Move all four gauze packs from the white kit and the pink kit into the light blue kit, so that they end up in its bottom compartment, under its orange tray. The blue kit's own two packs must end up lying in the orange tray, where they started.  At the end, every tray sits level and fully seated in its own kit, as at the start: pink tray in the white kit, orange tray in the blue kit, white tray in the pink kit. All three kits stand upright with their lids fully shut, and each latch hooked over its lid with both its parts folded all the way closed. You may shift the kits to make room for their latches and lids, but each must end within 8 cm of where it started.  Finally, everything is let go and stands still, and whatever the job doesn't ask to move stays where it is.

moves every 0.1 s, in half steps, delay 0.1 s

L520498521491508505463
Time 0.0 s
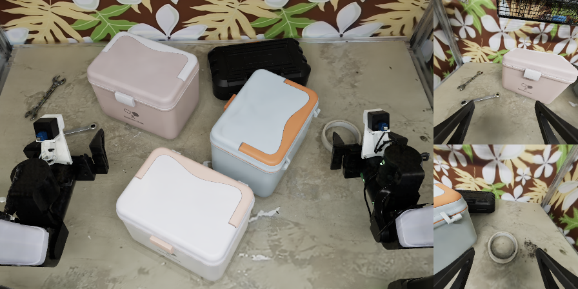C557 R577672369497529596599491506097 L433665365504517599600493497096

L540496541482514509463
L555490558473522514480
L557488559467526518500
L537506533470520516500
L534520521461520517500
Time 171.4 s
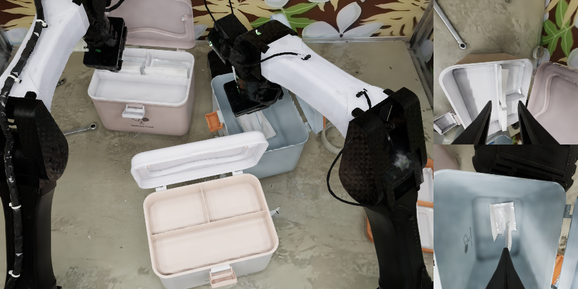C557 R523669383509595530595483527001 L450657404503593536509464593042

R499560514494500509500
R506562513493500507500
R503556512494500509500
R497548514496498509500
R497542514497498507500
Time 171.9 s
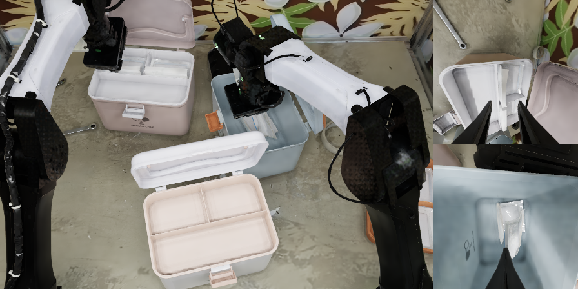C557 R522674383503596527596490526001 L450657404503593536509464593042

R500534512
R503530512
R506530510
R508530509
R510530508
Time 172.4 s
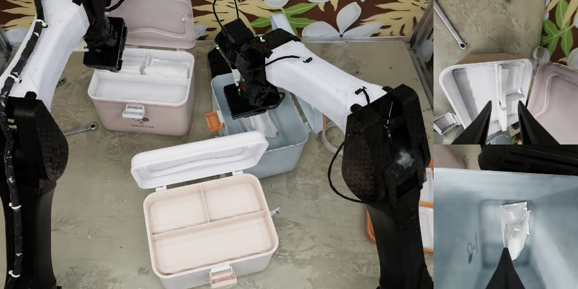C557 R521675384500596527596493527001 L450657404503593536509464593042

R509528506
R507524503
R503514501
R500504500
hold
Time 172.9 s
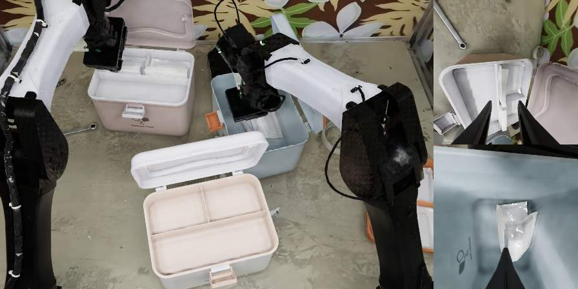C557 R522679385501597526596492527001 L450657404503593536509464593042

hold
hold
hold
R500498500500500500540
R500498500500500500540
R500498500500500500529
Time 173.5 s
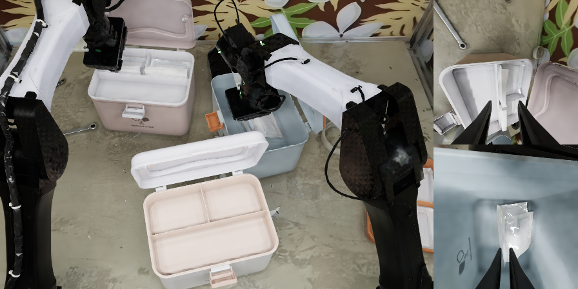C557 R522679385501597526596492527038 L450657404503593536509464593042

R500498500500500500506
hold
hold
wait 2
R508474497503500486500
R517450497509500473500
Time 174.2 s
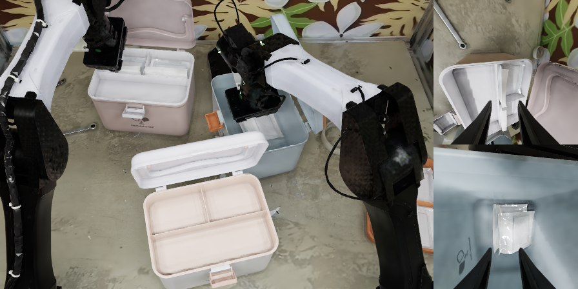C557 R522678385502597526596491527044 L450657404503593536509464593042

R520428495512500467500
R518420484511500465500
R515422474509500469500
R515424472508500471500
R515426472508500474500
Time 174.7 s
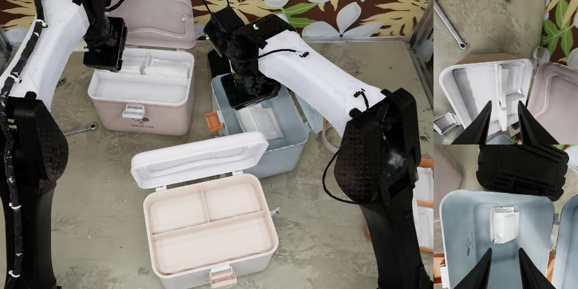C557 R522663385515592535593475527044 L450657404503593536509464593042

R514422473508502479500
R502418468510502486500
R493422462510502494500
R476416446513502506500
R463400436516502518500
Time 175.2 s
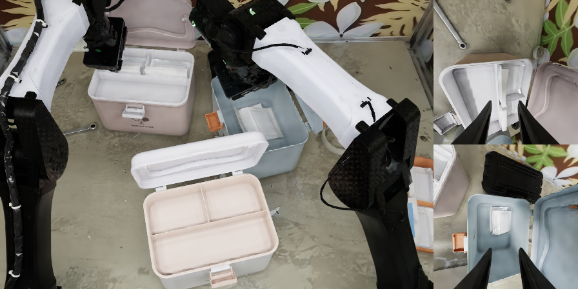C557 R519649380518589542591469528044 L450657404503593536509464593042

R457376426524504527500
R457350419532504537500
R461344411535506542500
R467354408538506542500
R475388414534508536500
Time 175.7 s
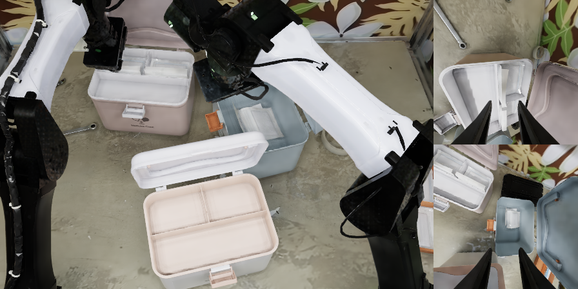C557 R508628364500584554594482528044 L450657404503593536509464593042

R479416424531510530500
R479430435528512530500
R490448461522512524500
R493452455525512525500
R494456445527514525500
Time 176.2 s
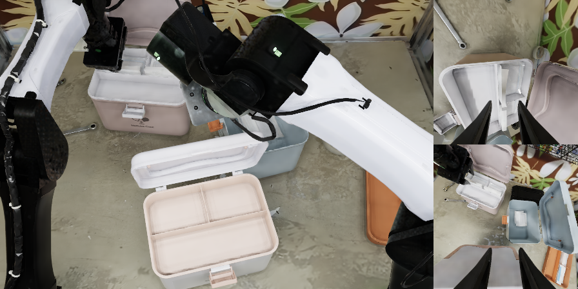C557 R503619350491577564596489527044 L450657404503593536509464593042

R490454424531512528500
R493452448527510525500
R497464457527512525500
R498478463528514523500
R499488456527512521500
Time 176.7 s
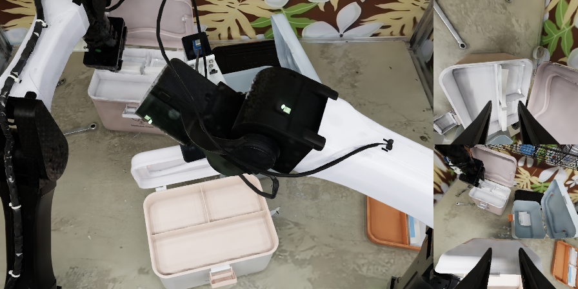C557 R500619337487568572596492526044 L450657404503593536509464593042

R493484455525510522500
R500472474524512523500
R502472485521512522500
R503476489519510519500
R503480489518508517500
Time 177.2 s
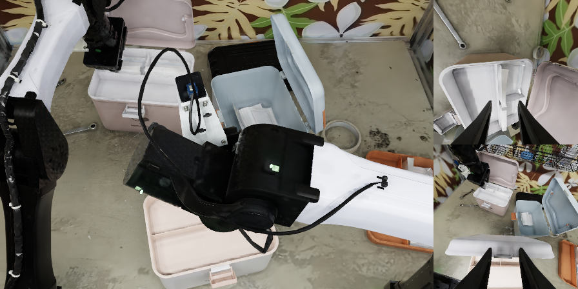C557 R497621329484560578597493525044 L450657404503593536509464593042

R504482491515508517500
R504480491515508517500
R505478490513506518500
R505480490514506515500
R506478491512506516500
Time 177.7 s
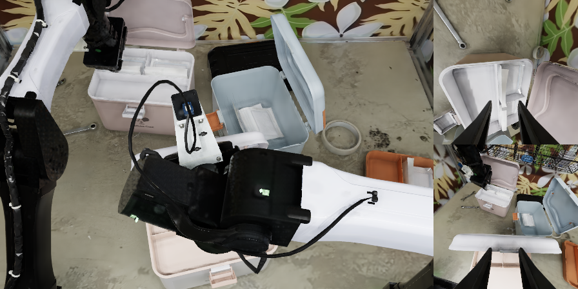C557 R496624327483556581597493525044 L450657404503593536509464593042

R508474497511506514500
R510472501508506514500
R512472500508506514500
R512474500507506512500
R512474500507506512500
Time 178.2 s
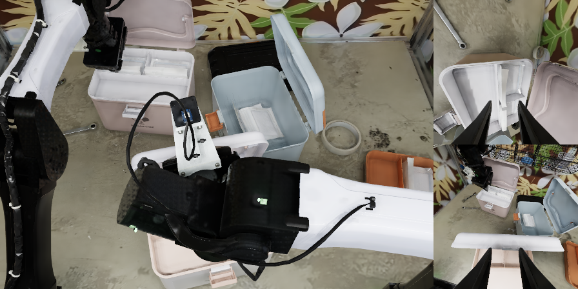C557 R495624326483554582597494524044 L450657404503593536509464593042

R512476500506504510500
R507484500504504507500
R503494501
hold
R497504499
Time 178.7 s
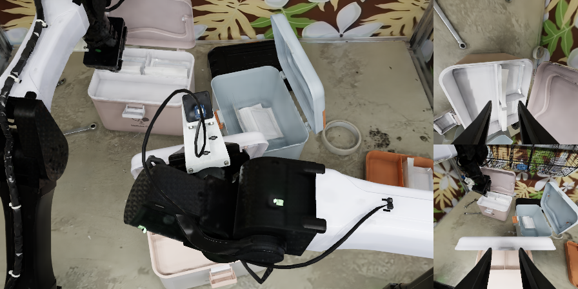C557 R497620326482551584598498521044 L450657404503593536509464593042

R497506499
R497506499
R497504499
R497504499
R497504499
R497504499
R497504499
R499506506
R500506512
R501508513
R502510515
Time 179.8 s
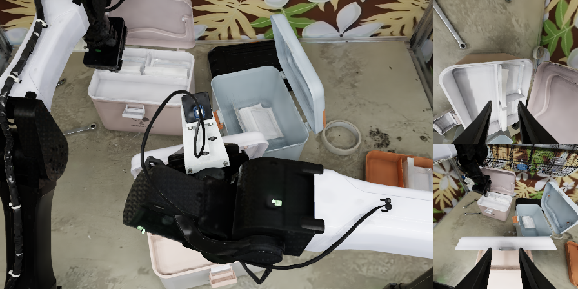C557 R497620326482551584598499522044 L450657404503593536509464593042

R501514513
R502514511
R500512507
R501512506
R501510506
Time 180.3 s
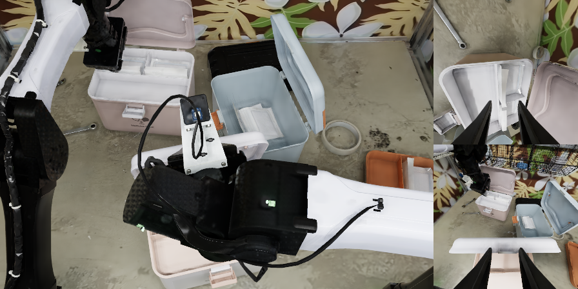C557 R496623328483551585598497521044 L450657404503593536509464593042

R503510508
R503506505
R503500505
R505502504
R507502503
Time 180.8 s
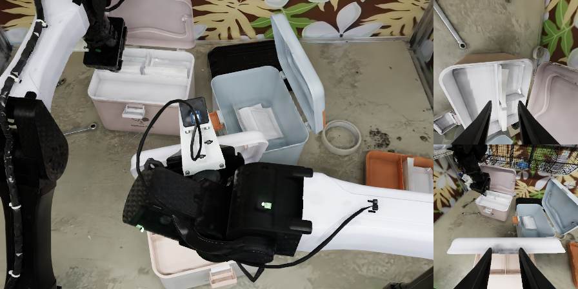C557 R496624328483550585598498521044 L450657404503593536509464593042

R507502503
R507502503
R508502502
R506502501
R504502500
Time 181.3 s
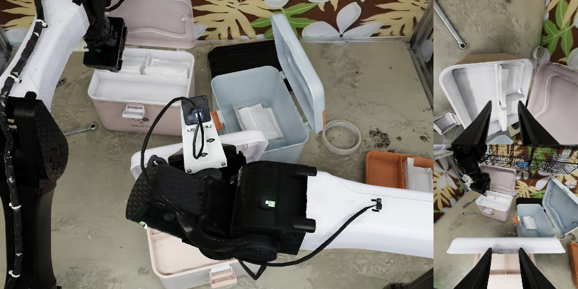C557 R497624329482551584598498522044 L450657404503593536509464593042

hold
hold
R502502499500498500482
R500500500500500500482
R500500500500500500490
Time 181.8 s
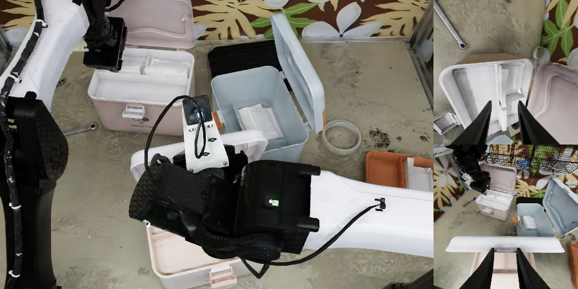C557 R497625329482551584597497522030 L450657404503593536509464593042

R497498499
R497496499
R497496499
R497496499501500502506
R497496499
R497498499
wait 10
R503502486504502502508
R507508472508502505500
R512518455513504506500
R516524443513502506500
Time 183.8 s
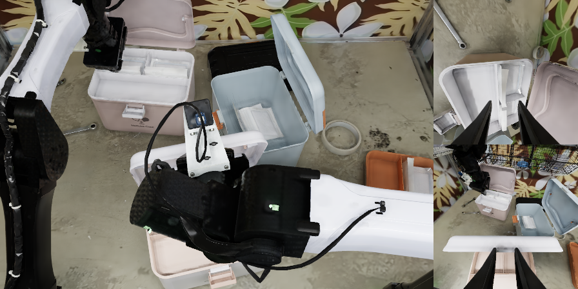C557 R498625326483548586598497521031 L450657404503593536509464593042

R519532439513502506500
R519538439513500506500
R521544442512500504500
R519548443512500504500
R520552448511502503500
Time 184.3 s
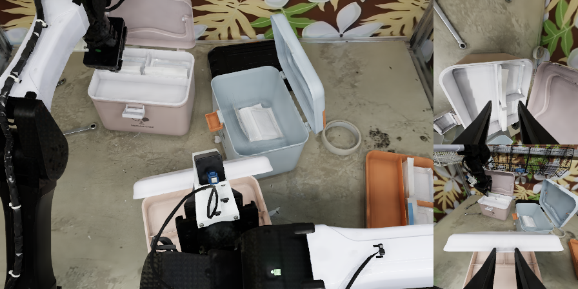C557 R500631315480537591598499522030 L450657404503593536509464593042

R520558448511502503500
R520562452513502502500
R520566457514502501500
R519570462514502501500
R519572467514504501500
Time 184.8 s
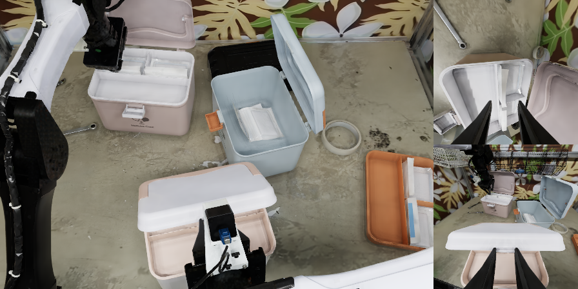C557 R501640305478529593597501523030 L450657404503593536509464593042

R519574470511504498500
R519570477507504496500
R519550486
R521540492
R520536495
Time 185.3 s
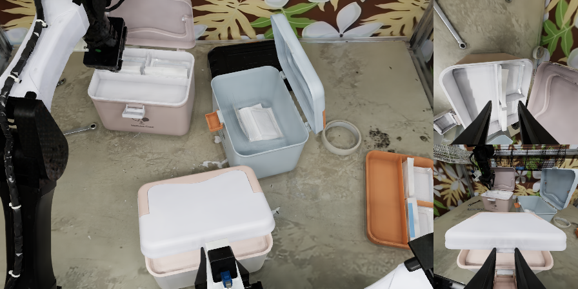C557 R502650300478525594598501522030 L450657404503593536509464593042

R520538495
R520532497503500493500
R520528497503500493500
R519526500502500492500
R518528498502502492500
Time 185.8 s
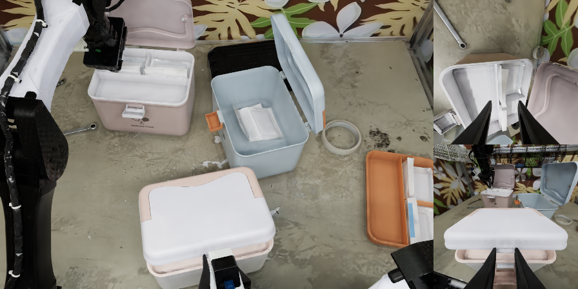C557 R502654299478525594597502522030 L450657404503593536509464593042

R516530499502502492500
R517532497502502492500
R518526498502500492500
R517520501502500492500
R517516501502500492500
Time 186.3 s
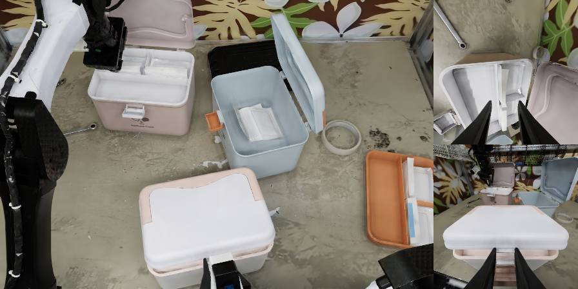C557 R502657298478525594597502522030 L450657404503593536509464593042

R515512502502502492500
R515512502502502492500
R515512502502502492500
R515510502502500492500
R514506503502500492500
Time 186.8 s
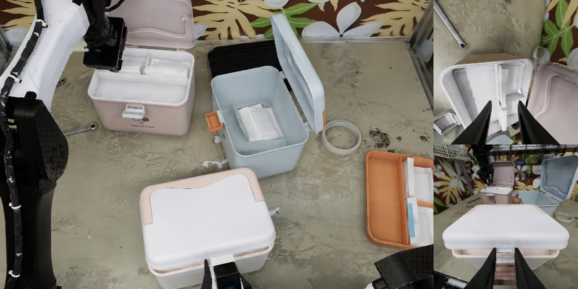C557 R503658298478525594598502522030 L450657404503593536509464593042

R511504503502500492500
R507500500500500493500
R506498501500500493500
R503500501500500493500
R503498501500500493500
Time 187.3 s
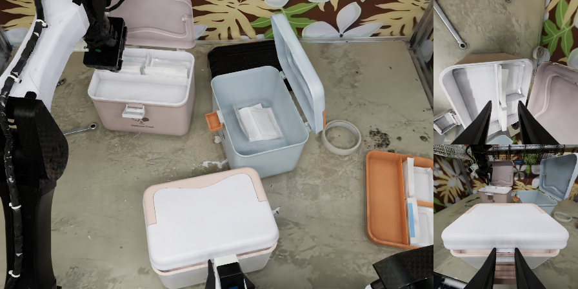C557 R504659298479525595598501521030 L450657404503593536509464593042

hold
hold
hold
R500498500501498497529
R497498499501498497530
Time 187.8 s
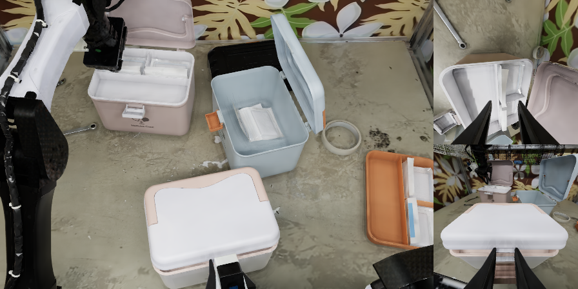C557 R505659298480525595598498521042 L450657404503593536509464593042

R494498499501500502517
R494498499500500507500
R494498499500500507500
R492500498499500510500
R492500498499500510500
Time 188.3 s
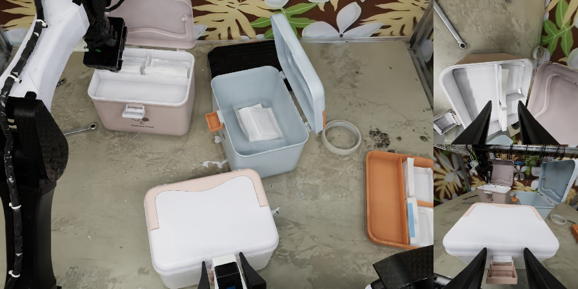C557 R505659298480525595597495522059 L450657404503593536509464593042

R494500499498500508500
R499498487497500507500
R503498475493500504500
R507504465490500499500
R510514463487500494500
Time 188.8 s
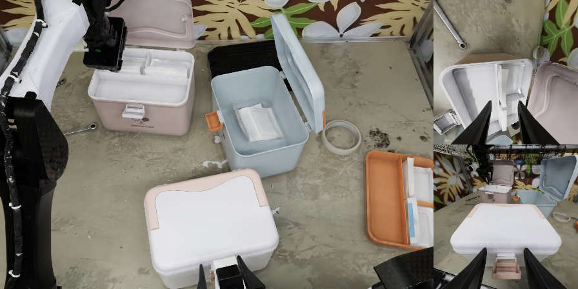C557 R504658295478527594597501523059 L450657404503593536509464593042

R514526477489502490500
R514530489492504491500
R512530497495504491500
R511524498496502493500
R511522498497502495500
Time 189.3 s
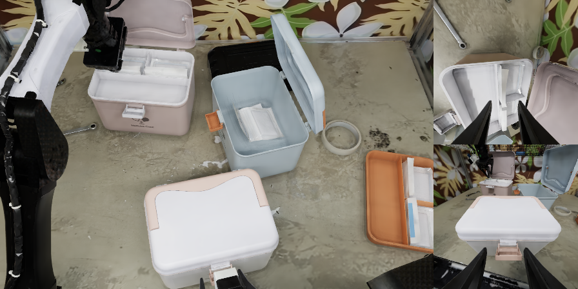C557 R505662292479532593598501522059 L450657404503593536509464593042

R509526499
R509530499
R509532499499500494500
R509528499
R509520499
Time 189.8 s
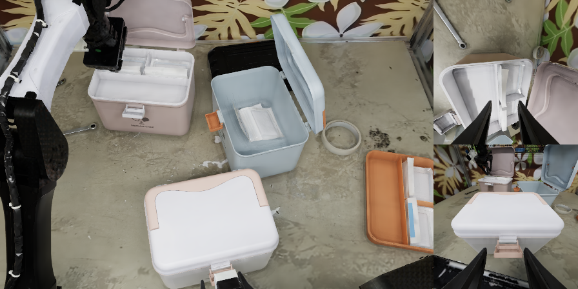C557 R505665292479532592598501522059 L450657404503593536509464593042

R507516500
R509514499500500493500
R510514501500500493500
R510514501500500493500
R507510500500500493500
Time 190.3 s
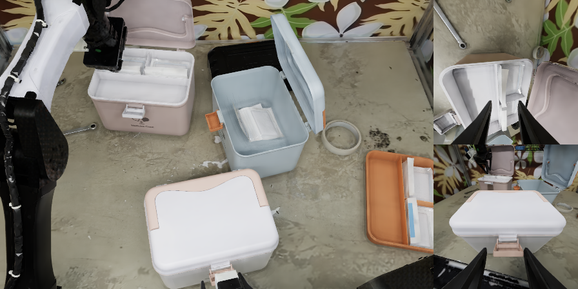C557 R505666292480533592598500521059 L450657404503593536509464593042

R504506500
hold
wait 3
R500502504503500501500
R500508507506498501500
R497510511507498500500
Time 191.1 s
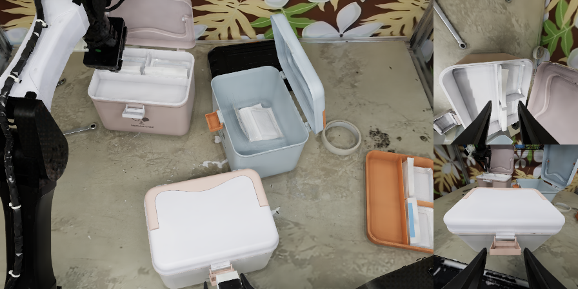C557 R506667292480533592598499521059 L450657404503593536509464593042

R493508511508498502500
R489500509508500505500
R491494508506498506500
R491492508506498506500
R493490507506498506500
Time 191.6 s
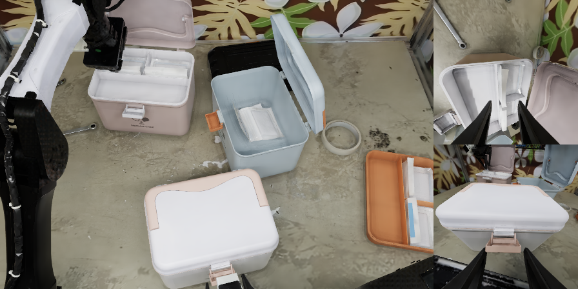C557 R507670293480533592597496522059 L450657404503593536509464593042

R491486508506500506500
R493486507506500506500
R493488507504500507500
R493490504
R496494500
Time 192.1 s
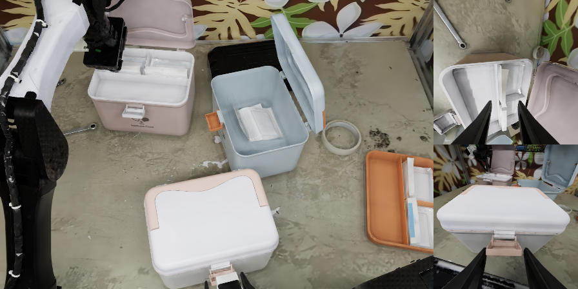C557 R506669293479530593597497522059 L450657404503593536509464593042

R497496499
R497496499
hold
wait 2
R499498498498500501475
R499498498498500501475
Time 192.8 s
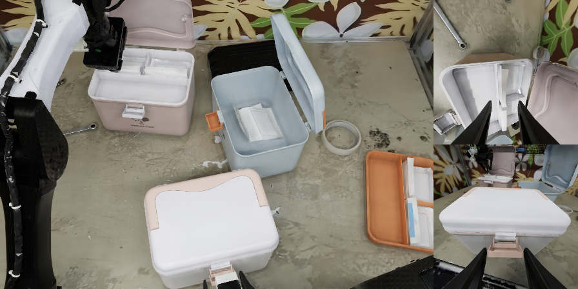C557 R506669294479530593597498523048 L450657404503593536509464593042

R500498500498500501486
R500498500498500501492
R500500500498500501492
R500500500498500501492
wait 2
R501502497491500496490
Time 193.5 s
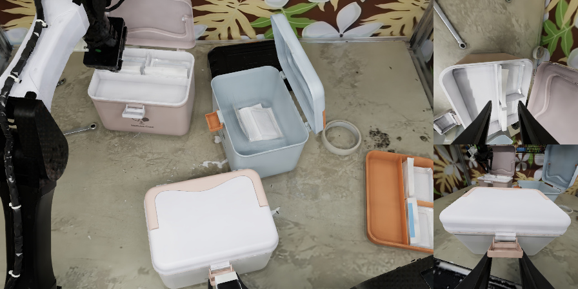C557 R506669294479530593597498523042 L450657404503593536509464593042

R500506496481500493490
R499510494475498490490
R499514491470498486490
R502514492463498485490
R505514492456498482490
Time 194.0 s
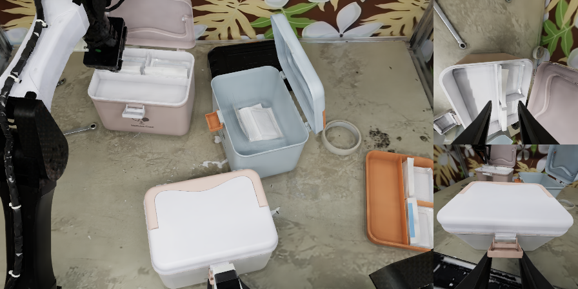C557 R505668293480544588597498523042 L450657404503593536509464593042

R505510490449496482490
R507506489448496480490
R506504487445496480490
R505500485446496481490
R504496488447498483490
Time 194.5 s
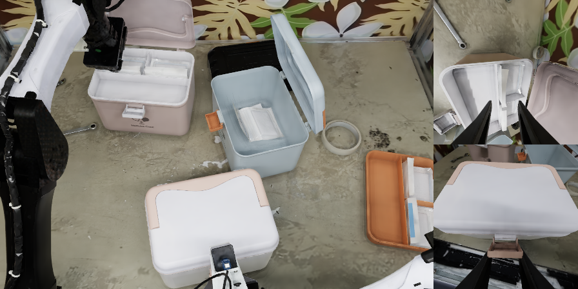C557 R506667293485570570597499523042 L450657404503593536509464593042

R504492491450498484490
R510496486458496486490
R517500482467496488490
R519506477461494486490
R514508477450494484490
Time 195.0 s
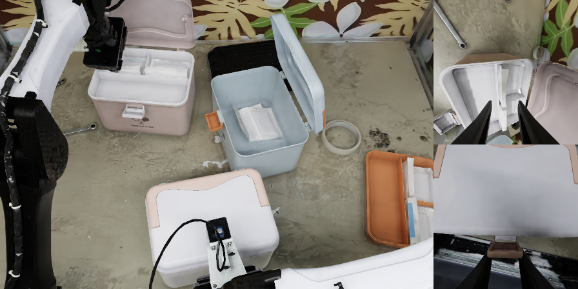C557 R506666292489585551597499523042 L450657404503593536509464593042

R512510478445494483490
R511510477442494482490
R511510477442494482490
R510512478442496482490
R507514477442496482490
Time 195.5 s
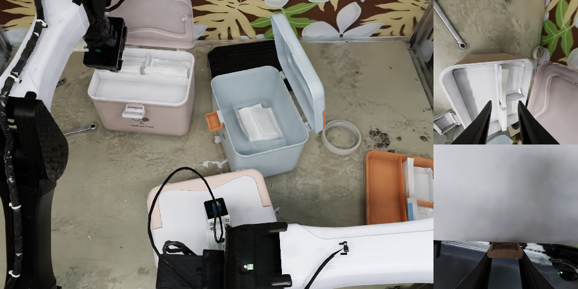C557 R507664293494597522597501523042 L450657404503593536509464593042

R505516478443496481490
R503518482452498483490
R501520486460498485490
R499520484472498489490
R501524486480498491490
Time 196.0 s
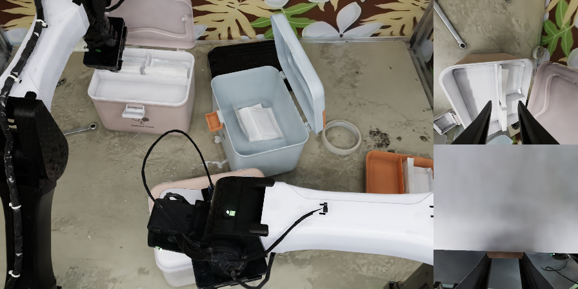C557 R507664293500600499597501522042 L450657404503593536509464593042

R498526489489498493490
R499528491489500493490
R501532490490500492490
R502532492490500492490
R502532492490500492490
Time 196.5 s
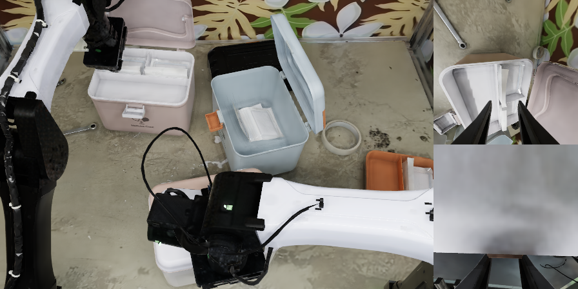C557 R507665293500600498597501522042 L450657404503593536509464593042

R502530492490500492490
R502530492490500492490
R502530492490500492490
R502530492492500491490
R502526492493500493490
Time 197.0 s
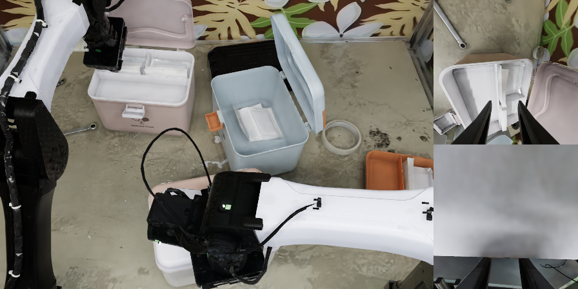C557 R507666293500600496598501522042 L450657404503593536509464593042

R504518491496498493490
R505512492497498495490
R506512491497498495490
R506512494497498495490
R506512494497498495490
R506512494499498494490
R506512494499498494490
R506512494497498495490
R506512494497498495490
R506512494497498495490
R506512494499498494490
R506514494505498497490
R504514495512498497490
R506516494518498498490
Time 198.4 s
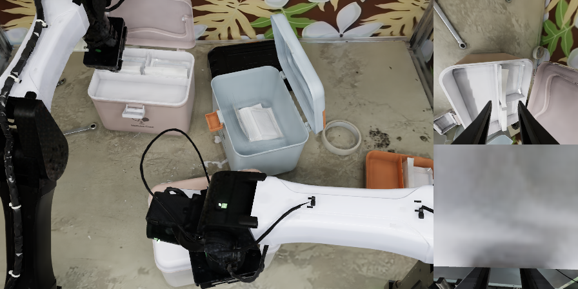C557 R506667294500600497598501521042 L450657404503593536509464593042

R507516496523500500490
R507516496524500501490
R505514497524500501490
R503514498524500501490
R505514497523498502490
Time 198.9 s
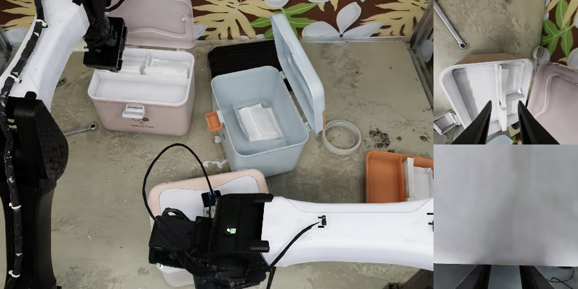C557 R506668294497599514598500521042 L450657404503593536509464593042

R505514497523498502490
R506512499522498501490
R506512499522500501490
R506512499522498501490
R506510499522498501490
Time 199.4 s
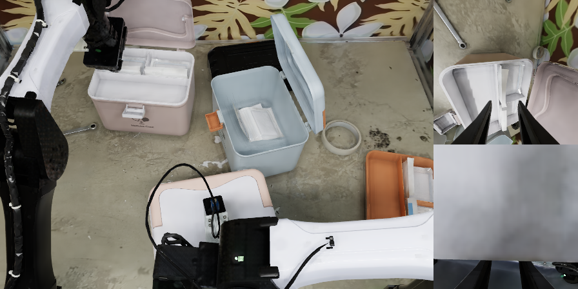C557 R506668295494595530598500521042 L450657404503593536509464593042

R506510499522498501490
R506508499523498502490
R506508499523498502490
R506508499523498502490
R505506497522498501490
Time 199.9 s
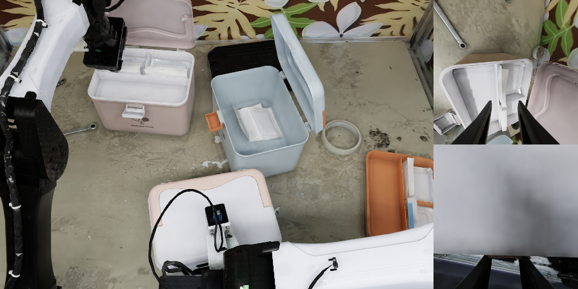C557 R506669296491589545598499521042 L450657404503593536509464593042

R507506496520498502490
R507506496521498504490
R507506496514498501490
R506506499509500499490
R506506501
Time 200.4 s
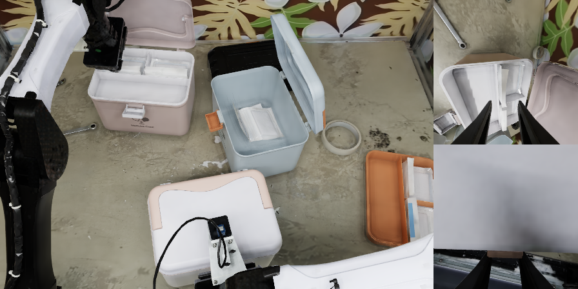C557 R506669295488583554597499522042 L450657404503593536509464593042

R506506501
R506506501
R506506501
R506506501
R506506501
R506506501
R506506501
R506506501
R506506501
R506506501
R504506500495498496490
R506508499489498493490
R504508500484498493490
R503506501481498493490
R504506502484498493490
R503506501487498494490
